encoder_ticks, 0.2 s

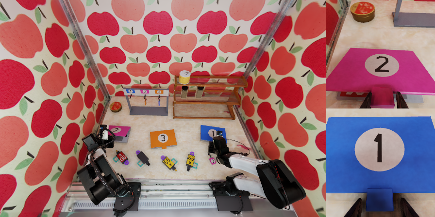R joints 17 70 12 9 19 21, 268 -280 18, 69 -14 -71, -19 -98 0, 52. L joints 40 74 26 3 36 26, 298 420 88, 82 -9 -57, -6 -100 7, 31. Camera -131 77 889, 64 0 -77, -1 -100 0
2239,2850,2183,2151,2266,2286,52,2500,2890,2347,2078,2455,2342,31

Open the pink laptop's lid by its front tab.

2239,2850,2183,2151,2266,2286,52,2500,2877,2365,2147,2464,2317,27
